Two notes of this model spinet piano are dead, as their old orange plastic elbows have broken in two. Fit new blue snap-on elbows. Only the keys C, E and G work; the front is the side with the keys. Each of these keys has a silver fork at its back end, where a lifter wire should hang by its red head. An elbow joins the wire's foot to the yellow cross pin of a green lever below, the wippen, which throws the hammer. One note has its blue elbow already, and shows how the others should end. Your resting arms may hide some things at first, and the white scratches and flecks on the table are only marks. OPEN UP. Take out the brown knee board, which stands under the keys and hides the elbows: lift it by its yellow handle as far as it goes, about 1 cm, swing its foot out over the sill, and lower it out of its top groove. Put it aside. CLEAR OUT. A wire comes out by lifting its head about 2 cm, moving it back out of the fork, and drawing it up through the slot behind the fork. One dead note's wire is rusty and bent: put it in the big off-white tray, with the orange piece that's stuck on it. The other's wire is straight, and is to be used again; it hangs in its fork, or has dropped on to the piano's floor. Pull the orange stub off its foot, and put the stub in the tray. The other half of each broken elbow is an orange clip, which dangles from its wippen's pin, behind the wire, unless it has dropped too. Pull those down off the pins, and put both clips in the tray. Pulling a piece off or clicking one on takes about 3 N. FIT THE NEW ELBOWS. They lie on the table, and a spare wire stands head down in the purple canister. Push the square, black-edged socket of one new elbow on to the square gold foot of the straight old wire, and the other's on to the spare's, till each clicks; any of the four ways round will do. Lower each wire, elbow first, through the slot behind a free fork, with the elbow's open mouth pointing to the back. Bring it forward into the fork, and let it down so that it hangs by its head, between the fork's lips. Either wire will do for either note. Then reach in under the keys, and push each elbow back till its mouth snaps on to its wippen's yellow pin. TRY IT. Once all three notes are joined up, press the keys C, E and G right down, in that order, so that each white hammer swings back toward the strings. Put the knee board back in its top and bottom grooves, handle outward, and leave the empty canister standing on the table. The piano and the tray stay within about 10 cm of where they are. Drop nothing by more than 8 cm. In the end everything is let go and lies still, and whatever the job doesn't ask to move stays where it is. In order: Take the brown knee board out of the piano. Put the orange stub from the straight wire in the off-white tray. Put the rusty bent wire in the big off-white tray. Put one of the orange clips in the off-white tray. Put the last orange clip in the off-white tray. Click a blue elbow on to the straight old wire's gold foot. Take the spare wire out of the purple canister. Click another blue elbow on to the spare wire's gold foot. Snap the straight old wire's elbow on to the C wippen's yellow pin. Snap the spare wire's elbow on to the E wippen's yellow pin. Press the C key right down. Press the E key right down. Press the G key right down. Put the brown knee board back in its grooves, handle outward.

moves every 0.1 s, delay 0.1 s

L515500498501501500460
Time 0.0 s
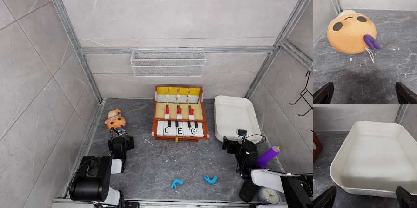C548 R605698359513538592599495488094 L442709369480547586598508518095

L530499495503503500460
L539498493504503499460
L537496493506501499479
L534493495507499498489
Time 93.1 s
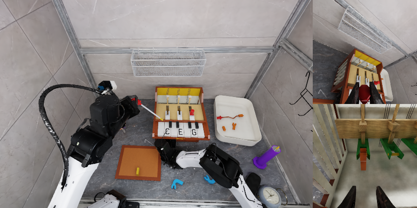C548 R512707376507528596600498494033 L478605352527525593580441493017

R494501514
R495501513
R495501510
R495501507
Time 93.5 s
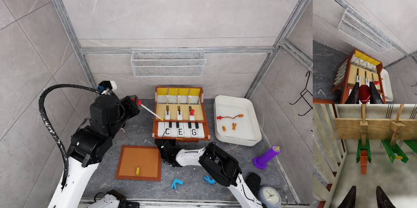C548 R512707379506528596600497494033 L478605352527525593580441493017

R494501505
R494501504
R494501504
R496501503
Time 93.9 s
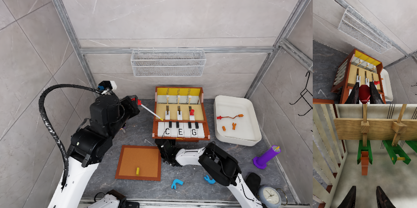C548 R511707379506528596600498495033 L478605352527525593580441493017

R498500502
hold
hold
hold
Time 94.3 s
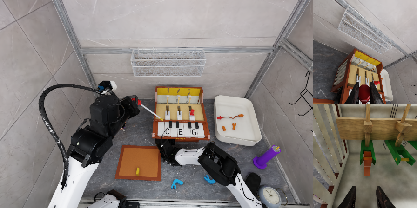C548 R511707380505528596600498496033 L478605352527525593580441493017

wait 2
R501500509
R502500516
R502500520500499501500
R503501514
R501502510
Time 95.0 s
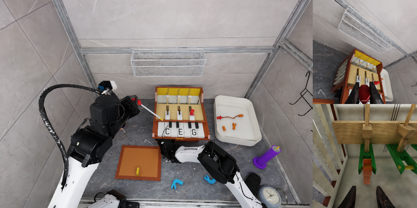C548 R511707385505528596600499495033 L478605352527525593580441493017

R498501507
R497501508
R498501508
R501501509
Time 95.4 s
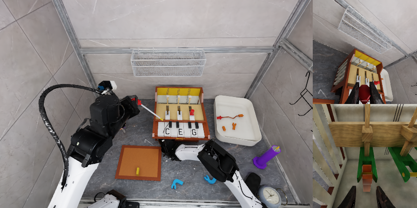C548 R511707388504528596600499496033 L478605352527525593580441493017

R501502509
R501503507
R500503504
R500504501
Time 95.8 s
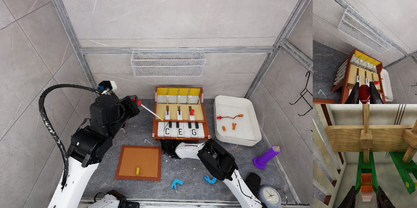C548 R512707391504527596600500496033 L478605352527525593580441493017

R499504499
R499503499
R500503499
R500503499
R500503499
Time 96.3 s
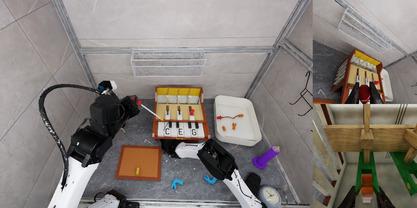C548 R512707391504528596600500496033 L478605352527525593580441493017

R500502499
hold
hold
R500500499500499500467
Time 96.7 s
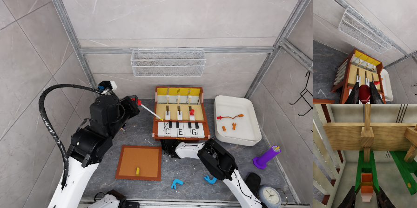C548 R512708391504529596600499497033 L478605352527525593580441493017

R500500499500499500467
R500500499500500500487
R500500499500500500489
R500500499500500500489
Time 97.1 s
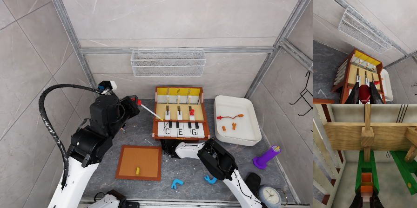C548 R512708391503529596600499497011 L478605352527525593580441493017

R500500500500500500489
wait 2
R501507498498499499490
R502512497497499498490
R502514496496499497490
R502518496495499496490
R503520495494499495490
R504523495494499495490
R504526494493498494490
R502523494493499498490
R499522494492500501490
R500521494492500501490
R501521494492500499490
R502520495493500498490
R502517496495500497490
